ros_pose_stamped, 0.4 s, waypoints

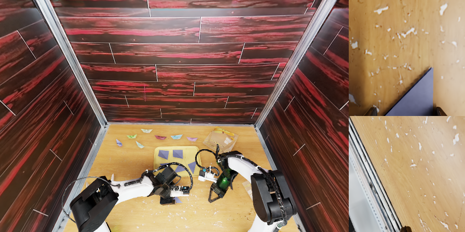R 180 -156 82, -52 50 -69, 53 -44 -72, 0. L 203 22 14, 2 -41 -91, -100 -3 -1, 47. Camera -57 -1 888, 70 4 -71, 4 -100 -1
right_pose: {position: {x: 0.1805, y: -0.1560, z: 0.0822}, orientation: {x: -0.836, y: -0.381, z: 0.145, w: 0.367}}
right_gripper: {position: 0.0000}
left_pose: {position: {x: 0.2034, y: 0.0216, z: 0.0145}, orientation: {x: 0.700, y: -0.683, z: 0.152, w: 0.144}}
left_gripper: {position: 0.0474}

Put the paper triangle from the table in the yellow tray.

right_pose: {position: {x: 0.1804, y: -0.1558, z: 0.0824}, orientation: {x: -0.835, y: -0.381, z: 0.145, w: 0.368}}
left_pose: {position: {x: 0.2049, y: 0.0212, z: 0.0256}, orientation: {x: 0.697, y: -0.683, z: 0.168, w: 0.139}}
left_gripper: {position: 0.0368}
